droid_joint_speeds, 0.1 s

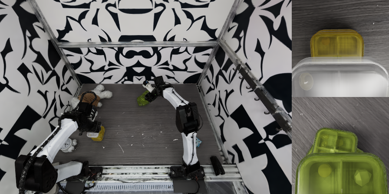R joints 19 123 105 -37 -17 -26, 507 -85 129, 42 45 -79, 75 -66 2, 71. L joints -6 71 54 -59 -1 -2, 237 278 121, 20 -1 -98, -7 -100 0, 70. Camera -117 -53 893, 62 -1 -78, -1 -100 0

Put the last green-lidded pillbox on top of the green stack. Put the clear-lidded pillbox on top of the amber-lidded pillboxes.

[0.01, 0.02, 0.01, 0.00, 0.03, -0.01, 0.27, 0.02, -0.03, -0.02, 0.00, 0.02, 0.02, 0.27]
